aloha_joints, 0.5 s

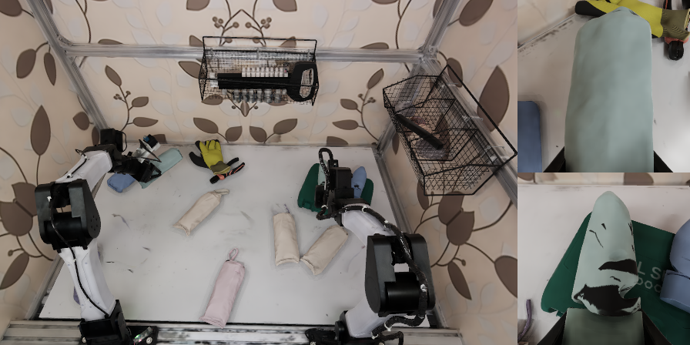R joints 4 91 52 -6 4 3, 424 -286 105, 72 -2 -69, -2 -100 0, 51. L joints 9 121 97 -40 27 40, 514 314 100, 48 -39 -78, -61 -79 2, 50. Camera -142 -67 885, 64 1 -77, 2 -100 0
[0.162, 2.119, 1.701, -0.690, 0.471, 0.693, 0.52, 0.067, 1.581, 0.915, -0.100, 0.074, 0.057, 0.53]

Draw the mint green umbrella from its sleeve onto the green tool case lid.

[0.172, 2.241, 1.715, -0.518, 0.352, 0.510, 0.44, 0.067, 1.683, 0.919, 0.098, 0.311, 0.221, 0.11]
